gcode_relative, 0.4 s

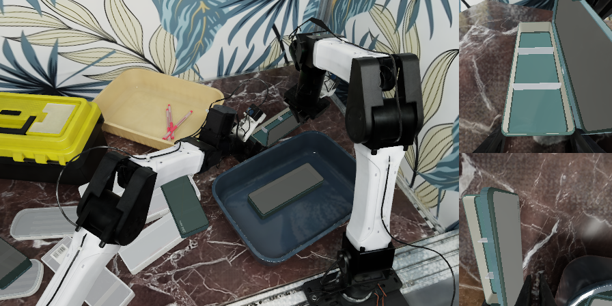R 413 -373 78, 11 -9 -99, -92 -39 -7, 9. L 427 -247 13, 33 -79 -52, -92 -39 1, 67. Camera -134 10 704, 61 -20 -77, -30 -95 1

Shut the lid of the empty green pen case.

T1 G91 G1 X37.6 Y12.6 Z0.0 A-0.6 B1.2 C-0.3 S8.9
T2 G91 G1 X2.0 Y1.1 Z0.2 A0.1 B-0.1 C0.6 S63.5
